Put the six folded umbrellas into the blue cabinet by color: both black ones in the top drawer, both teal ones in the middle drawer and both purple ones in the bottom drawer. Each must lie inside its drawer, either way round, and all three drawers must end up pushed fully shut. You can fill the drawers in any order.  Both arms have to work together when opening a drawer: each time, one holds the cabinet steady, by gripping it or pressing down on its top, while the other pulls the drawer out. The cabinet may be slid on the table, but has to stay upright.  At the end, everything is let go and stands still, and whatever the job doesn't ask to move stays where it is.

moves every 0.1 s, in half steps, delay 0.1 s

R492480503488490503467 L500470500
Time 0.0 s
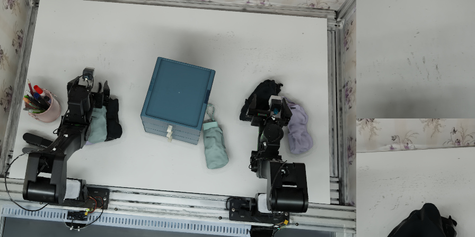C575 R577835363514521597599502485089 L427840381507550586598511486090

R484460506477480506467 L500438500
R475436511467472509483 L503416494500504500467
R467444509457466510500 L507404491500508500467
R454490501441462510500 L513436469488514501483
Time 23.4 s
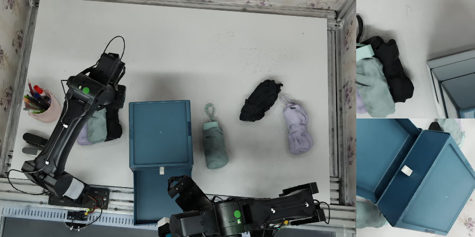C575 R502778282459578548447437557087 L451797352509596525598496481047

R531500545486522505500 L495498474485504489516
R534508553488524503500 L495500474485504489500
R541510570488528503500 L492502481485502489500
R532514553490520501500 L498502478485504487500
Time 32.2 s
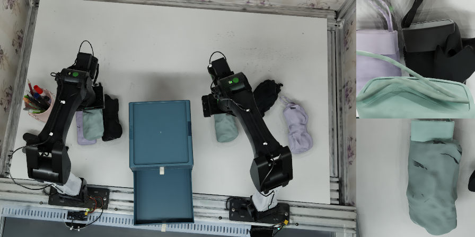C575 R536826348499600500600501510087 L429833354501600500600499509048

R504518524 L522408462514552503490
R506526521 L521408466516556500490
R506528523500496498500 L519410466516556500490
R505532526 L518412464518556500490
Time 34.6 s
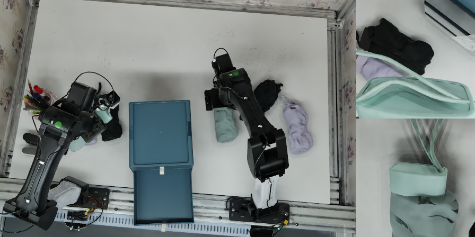C575 R539842357499600500600501508087 L440797333517595525562509422048

R500512504 L515466505515506490490
R500512504 L515466505515506490490
R500510504 L513468505515506490490
R500504504 L511472505513504493490
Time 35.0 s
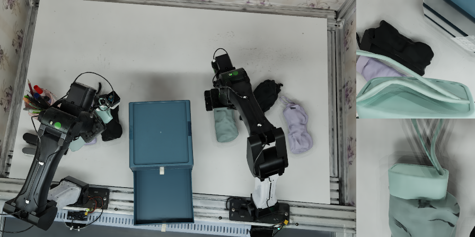C575 R539844357499600499600501509087 L441796333518595526561510422048

L509482505509502493490
L507490507506502495490
L505498508
L503500506
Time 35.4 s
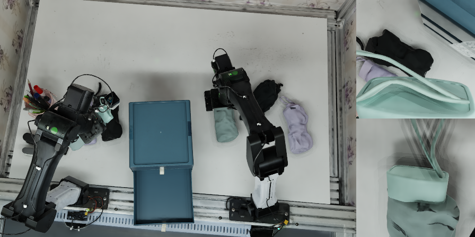C575 R539844358500600499599500510087 L442793333521593530560512421047

L500500504
hold
hold
hold
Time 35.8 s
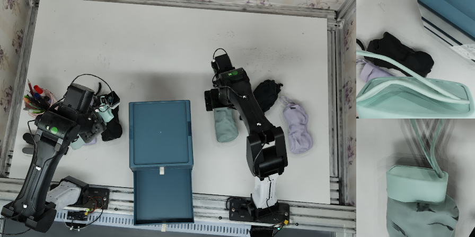C575 R539844358500600499599500510087 L442793333522593531560512421047

L510494483502514500490
L521484466506530497490
L529476451509542493490
L528470441511548491490
L528472435511550491490
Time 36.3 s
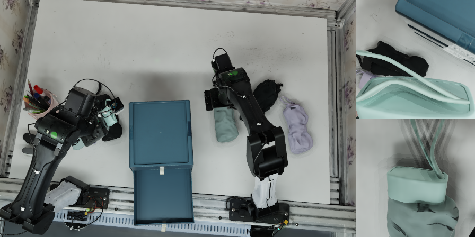C575 R539844358500600499599500510087 L446790329529590531547515413047

L529474435511552491490
L531478434509554491490
L533480434509554491490
L533482434507554491490
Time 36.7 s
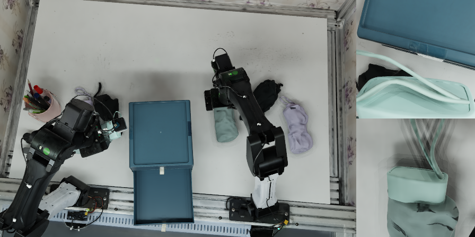C575 R539844358500600499599500510087 L450786321540587528527519405047

L535484432505554491490
L533488432503554494490
L535490430501554494490
L533494428499554494490
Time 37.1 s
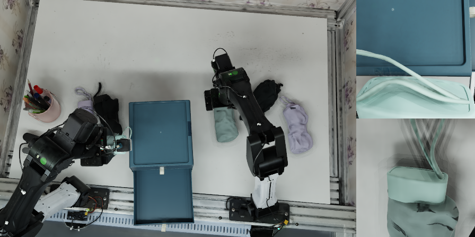C575 R539844358500600499599500510087 L456784312550584519500522402047

L531496426499552494490
L526496423499552494490
L524496421498552496490
L522496419496552498490
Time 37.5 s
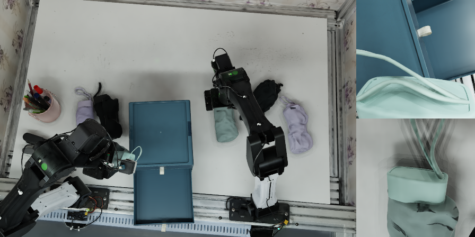C575 R539844358500600499599500510087 L462783301556583505473524407047

L522496421496550498490
L520496422496550498490
L520496422496550500490
L523500425496550502490
